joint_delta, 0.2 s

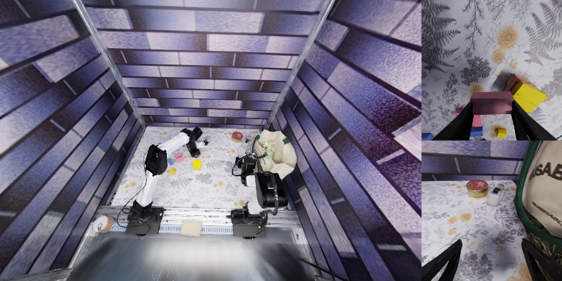R joints 3 88 19 42 11 1, 369 -327 79, 89 -17 -43, -16 -98 7, 94. L joints -32 133 118 -70 4 29, 399 48 71, 5 -10 -99, -88 -48 0, 57. Camera -126 -69 894, 63 0 -78, 2 -100 2

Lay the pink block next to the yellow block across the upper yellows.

L448411419523443296459
